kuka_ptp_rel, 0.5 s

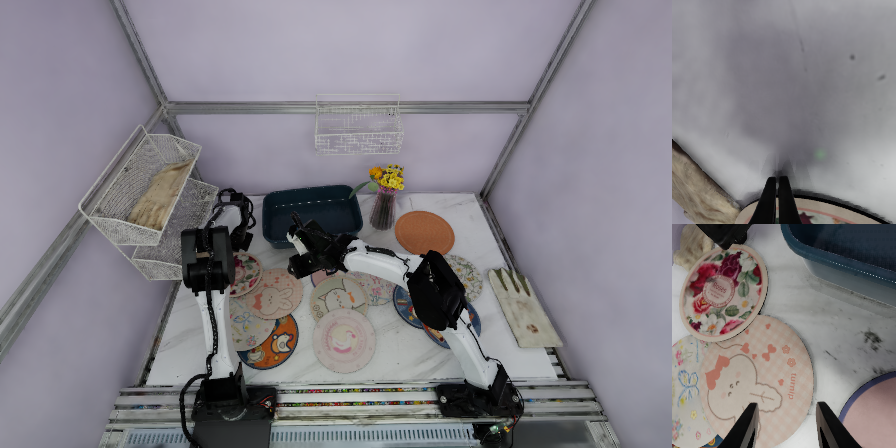R joints 51 131 107 -28 -9 21, 348 170 89, 25 56 -79, 59 -74 -33, 40. L joints 5 135 104 -52 -20 16, 471 407 13, 10 35 -93, -14 -92 -36, 0. Camera -131 58 877, 64 -1 -77, -2 -100 0

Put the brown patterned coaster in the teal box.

R: GRIP(39.3)
L: PTP_REL {A1 -0.30, A2 -5.57, A3 -9.62, A4 3.70, A5 -0.09, A6 -0.77}
